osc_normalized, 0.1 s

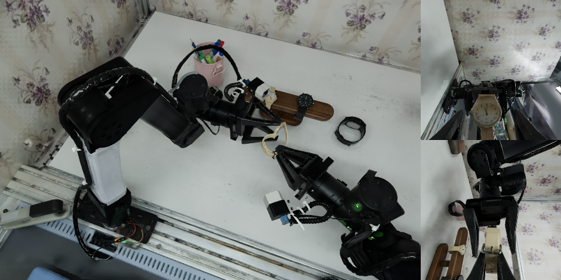R 204 -28 189, 47 89 -1, 1 1 100, 13. L 253 0 193, -8 -99 8, -2 8 100, 58. Camera -100 14 714, 47 17 -87, 33 -94 -1

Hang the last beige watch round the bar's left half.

[0.000, 0.000, 0.000, 0.000, 0.000, 0.000, 0.82, 0.000, -0.002, 0.005, 0.001, -0.005, 0.001, -0.14]
